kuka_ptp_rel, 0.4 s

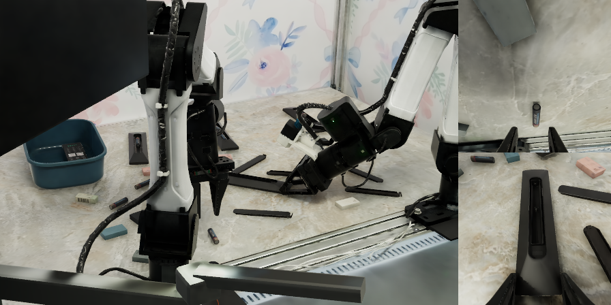R joints 54 87 15 35 10 8, 216 -60 16, 59 52 -61, 66 -75 0, 43. L joints -37 88 53 -65 7 -27, 146 166 47, -23 2 -97, -18 -98 2, 26. Camera -829 658 639, 80 -44 -40, -48 -88 1

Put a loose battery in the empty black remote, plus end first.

R: GRIP(31.9)
L: PTP_REL {A1 -0.73, A2 1.48, A3 -0.04, A4 1.43, A5 0.31, A6 -0.69}
